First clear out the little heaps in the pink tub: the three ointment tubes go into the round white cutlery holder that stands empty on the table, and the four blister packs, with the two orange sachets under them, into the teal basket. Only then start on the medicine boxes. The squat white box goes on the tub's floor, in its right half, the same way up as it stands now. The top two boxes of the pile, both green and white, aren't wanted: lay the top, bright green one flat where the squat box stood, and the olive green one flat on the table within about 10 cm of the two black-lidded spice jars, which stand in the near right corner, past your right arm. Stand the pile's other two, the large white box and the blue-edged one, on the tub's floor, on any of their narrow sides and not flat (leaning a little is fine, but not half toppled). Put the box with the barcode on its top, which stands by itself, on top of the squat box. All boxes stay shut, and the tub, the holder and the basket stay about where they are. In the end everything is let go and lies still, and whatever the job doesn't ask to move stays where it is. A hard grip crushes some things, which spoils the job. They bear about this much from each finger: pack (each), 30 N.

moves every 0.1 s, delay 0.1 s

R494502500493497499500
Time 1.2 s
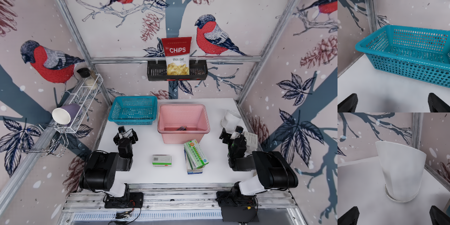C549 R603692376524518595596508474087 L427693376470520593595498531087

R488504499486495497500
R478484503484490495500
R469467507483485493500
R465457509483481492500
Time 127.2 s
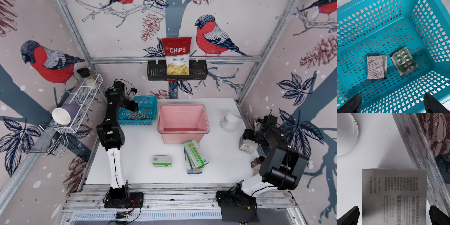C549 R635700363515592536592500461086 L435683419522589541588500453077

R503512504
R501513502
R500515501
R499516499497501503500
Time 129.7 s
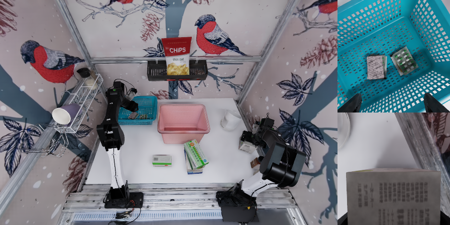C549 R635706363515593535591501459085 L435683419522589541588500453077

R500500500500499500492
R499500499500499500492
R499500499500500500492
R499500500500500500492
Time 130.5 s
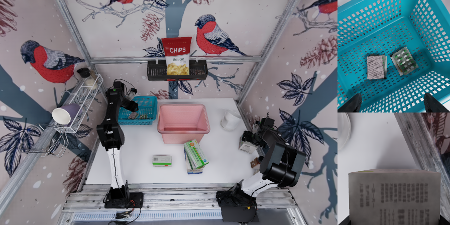C549 R635706364515592535591501459075 L435683419522589541588500453077

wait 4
R499493499
R498486498
R497477498500499501500
R497467499
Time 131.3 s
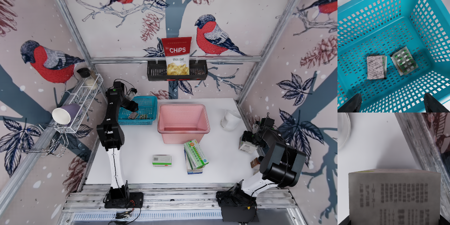C549 R635706363514593534591501459075 L435683419522589541588500453077

R490452504504495502500
R481441507506492503500
R470436509507489504500
R461436511508487504500
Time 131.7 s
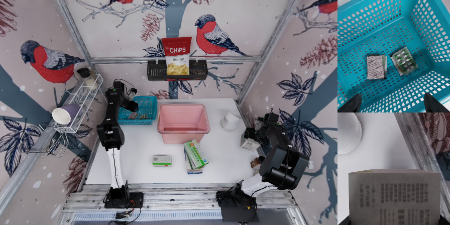C549 R633694364512593535592502462075 L435683419522589541588500453077

R455441511507487505500
R454445511507489505500
R454449510506491505500
R455451510506492505500
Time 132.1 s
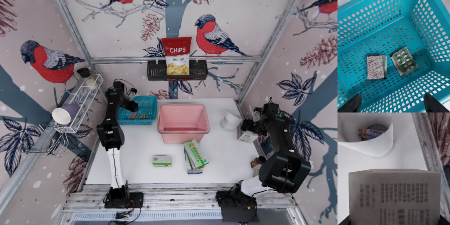C549 R621677368505591542597506475075 L435683419522589541588500453077

R457454509507494505500
R459455508507495505500
R460460507507496505500
R461461507507496505500
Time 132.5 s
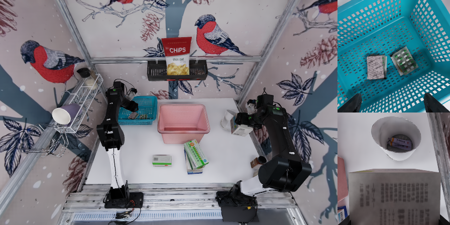C549 R608664372499589546598510484075 L435683419522589541588500453077

R463464507506497504500
R464466508506498504500
R465469509505499504500
R466474509504499503500
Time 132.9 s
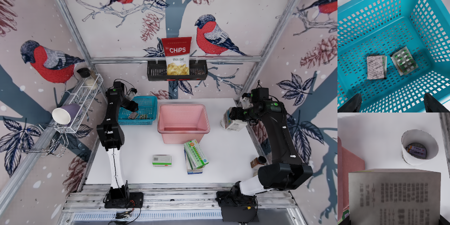C549 R595653374493586551599514490075 L435683419522589541588500453077

R467476510503500503500
R466477509504500502500
R466476510505501502500
R466477510505502502500
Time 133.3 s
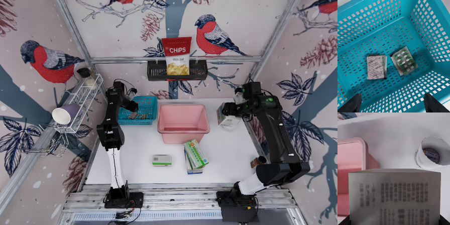C549 R583646376489584552599516495075 L435683419522589541588500453077

R465479511505502502500
R465480511504502502500
R464484511504503501500
R464485511504503501500
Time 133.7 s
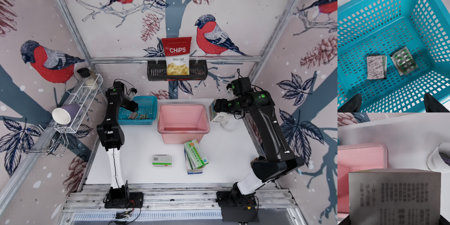C549 R570640377486583554598517498076 L435683419522589541588500453077

R463489511504503501500
R463491512504503500500
R463496514503504500500
R462500515503504500500
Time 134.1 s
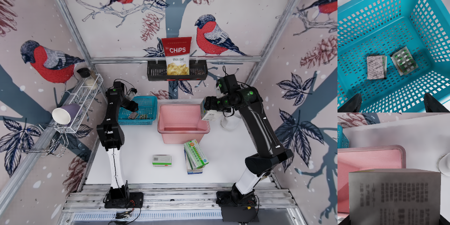C549 R557638379486582555599517500076 L435683419522589541588500453077

R464508515502504499500
R467514514501504498500
R470519516501504498500
R472521518501504498500
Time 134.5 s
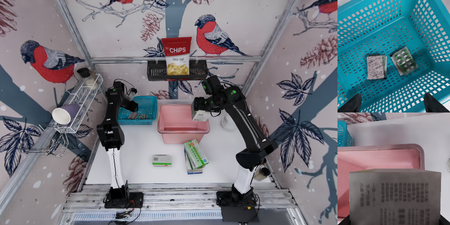C549 R545643382487584553599514501076 L435683419522589541588500453077

R475524519502503498500
R477527520503503498500
R479530519503502498500
R481533519503502498500
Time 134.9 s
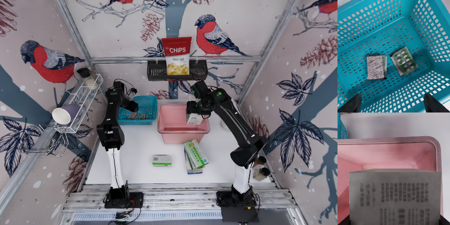C549 R538653384491587549599510500076 L435683419522589541588500453077

R482536520502502498500
R483537520502502499500
R486537520503501499500
R488538518503501499500
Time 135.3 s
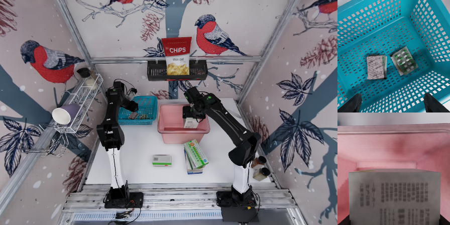C549 R534666386495589545600506500076 L435683419522589541588500453077

R490538518503501499500
R491537518503500499500
R494539517503499499500
R497541516502499500500
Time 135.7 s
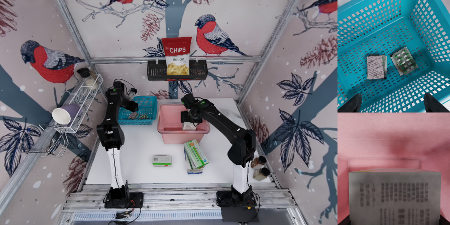C549 R533679387497591542600504500076 L435683419522589541588500453077

R501541514502499500500
R501537514502499500500
R500528513
R498523512502499501500
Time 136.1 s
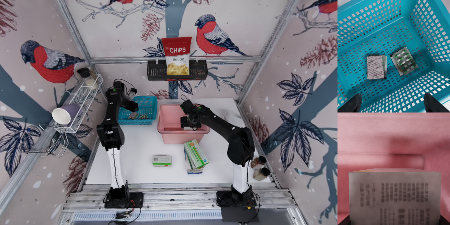C549 R535693387499592539600501501076 L435683419522589541588500453077

R497519510
R497519509
R498515508
R498513507501500501500
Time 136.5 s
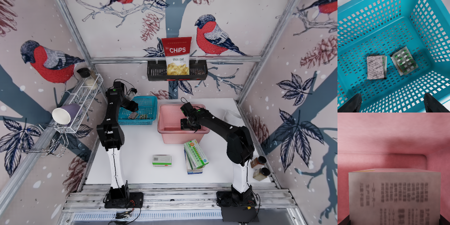C549 R535698388499592538600501502076 L435683419522589541588500453077

R498511507
R499513506
R499514505
R500514504500500500500
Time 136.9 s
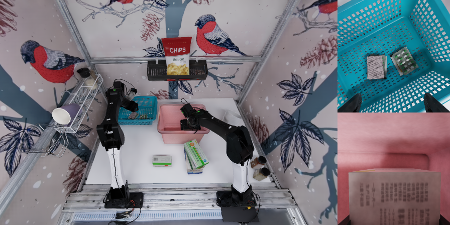C549 R535701388498592538600501502076 L435683419522589541588500453077

R499513504
R499512504
R500510504
R499507505
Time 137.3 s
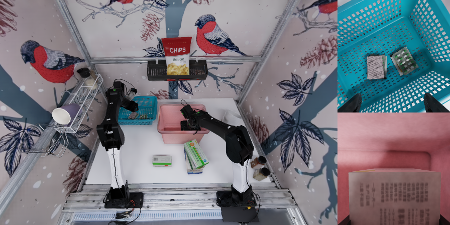C549 R535703387499593537600501502076 L435683419522589541588500453077

R499505506
R499505506
R499505506
R499505505
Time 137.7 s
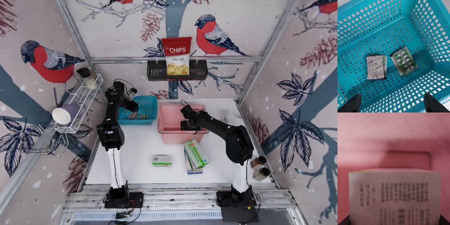C549 R535704388498593538600501502076 L435683419522589541588500453077

R499503503
R500501501
hold
hold
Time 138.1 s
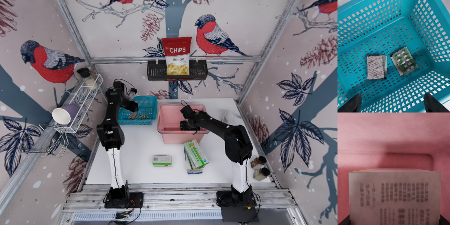C549 R535705389498592538600501502076 L435683419522589541588500453077

hold
hold
R500499500500500499514
R500499500500500499511
R500499500500500500507
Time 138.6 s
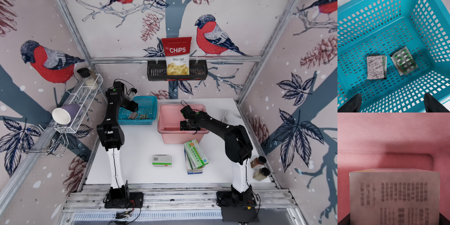C549 R535705389498592538600501502082 L435683419522589541588500453077

hold
R502491497498500498500
R504484494497500497500
R504475492497500497500
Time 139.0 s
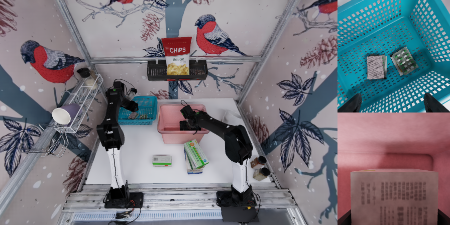C549 R535704389498592538600501502086 L435683419522589541588500453077

R505473490496500496500
R502464485494496496500
R498454482493492496500
R495444473492486498500
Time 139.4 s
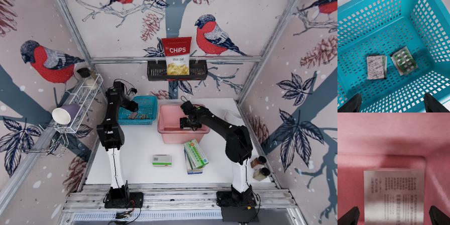C549 R535694389499593537600500503086 L435683419522589541588500453077

R494442464490482500500
R498445454489481501500
R503444450490483502500
R505451449492486502500
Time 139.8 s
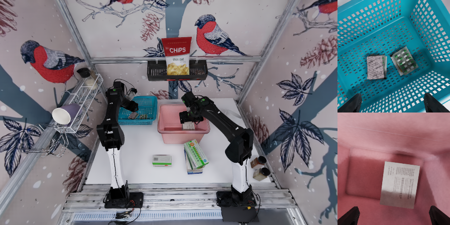C549 R532676385492594534599502517086 L435683419522589541588500453077

R505456451495489503500
R505467448497491502500
R506475448497492502500
R506484448498494502500
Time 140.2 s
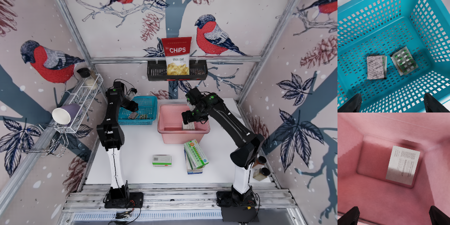C549 R533663373487594531596505526086 L435683419522589541588500453077

R505489451500496502500
R504496453502497503500
R502498457504498504500
R502502463506500504500
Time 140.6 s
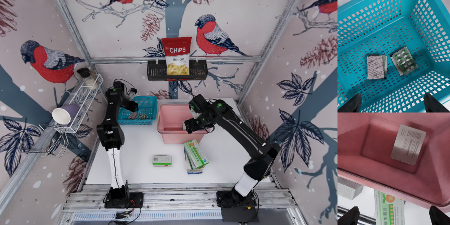C549 R535661358484594529594506532086 L435683419522589541588500453077

R501506468508501505500
R501514472508501504500
R500520475509501504500
R499523482509501503500
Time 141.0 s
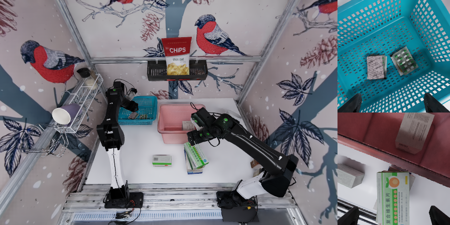C549 R537666345482593533593505536086 L435683419522589541588500453077

R498523487508501502500
R497515495507502503500
R497513498506502503500
R498510498506502502500
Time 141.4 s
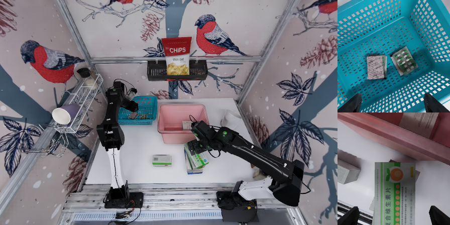C549 R537675340482591537593503537086 L435683419522589541588500453077

R499510496505501502500
R499505497504501502500
R500504498503501502500
R500503499503501501500
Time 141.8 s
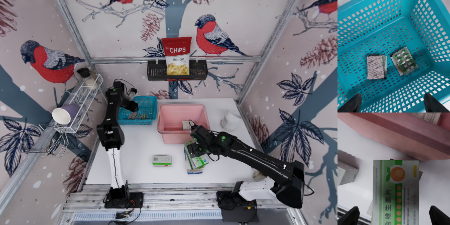C549 R537679339482590540593502538086 L435683419522589541588500453077

R501506497
R501505497
R502505496
R502504496
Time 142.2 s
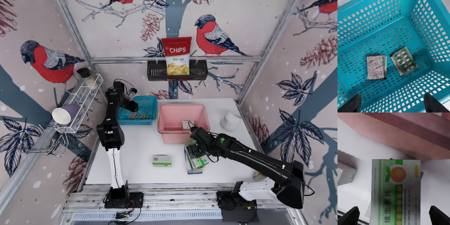C549 R537681339482590540592501538086 L435683419522589541588500453077

R502504495502501500500
R501501496
R501499498
R501499498
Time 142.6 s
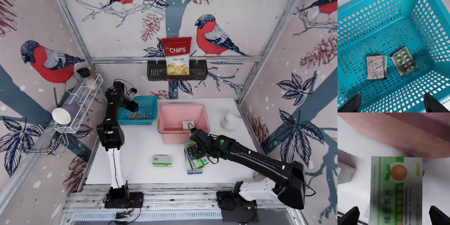C549 R537683338483590541592500539086 L435683419522589541588500453077

R502499498
R502499498
R502499498
hold
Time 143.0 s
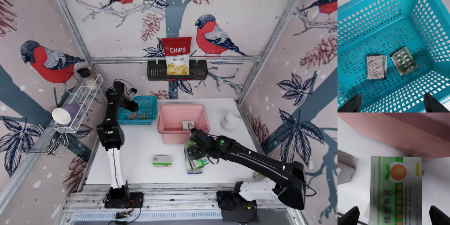C549 R537683338483589542593500538086 L435683419522589541588500453077

hold
hold
hold
hold
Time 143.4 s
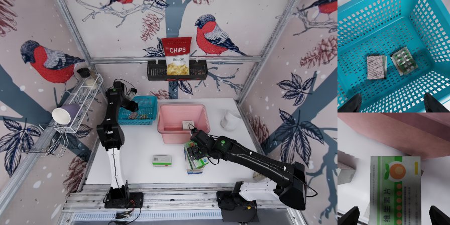C549 R538682337483589542593500537086 L435683419522589541588500453077

R499505501500500501500
R499510503500500502500
R499515502
R499514503
R497511502
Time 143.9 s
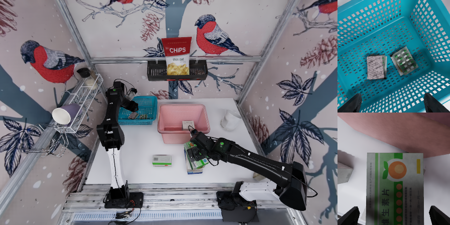C549 R538687337483589542593500537086 L435683419522589541588500453077

R497508503
R497506502
R498506502
R499507501500500501500
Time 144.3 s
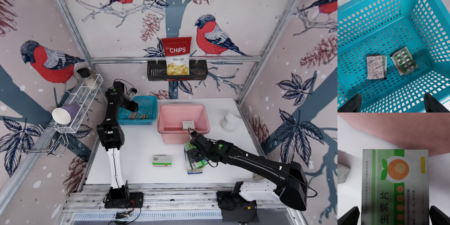C549 R538690337483589542593500537086 L435683419522589541588500453077

R500507501
R500505501
R500502502
R499500502
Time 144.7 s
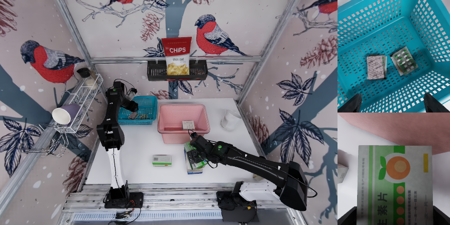C549 R538692337483589542593500537086 L435683419522589541588500453077

hold
hold
hold
hold
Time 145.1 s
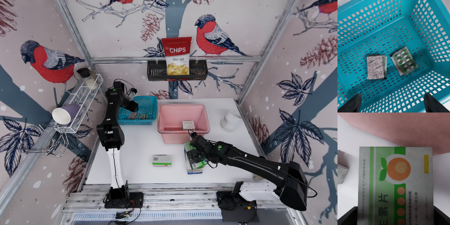C549 R538692337482589543593501537086 L435683419522589541588500453077

R500500500499500500495
R500500500499500500495
R499500499499500500492
R499500499499500500492
R499500499499500500492
